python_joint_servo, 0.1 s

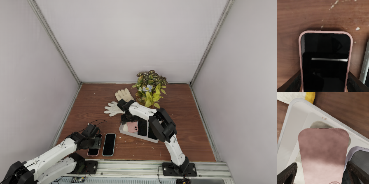R joints 46 124 96 -56 5 33, 308 7 41, 12 2 -99, 24 -97 1, 88. L joints -28 54 21 -46 -6 -28, 143 255 18, 22 2 -98, 3 -100 -1, 74. Camera -111 -77 880, 65 3 -76, 2 -100 -2
right.servo_j([0.806, 2.159, 1.676, -0.985, 0.079, 0.579])
right.gripper.move(0.088)
left.servo_j([-0.482, 0.942, 0.364, -0.798, -0.113, -0.496])
left.gripper.move(0.074)

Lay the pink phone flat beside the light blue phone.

right.servo_j([0.802, 2.168, 1.666, -0.969, 0.076, 0.578])
left.servo_j([-0.481, 0.936, 0.357, -0.766, -0.109, -0.495])
left.gripper.move(0.034)
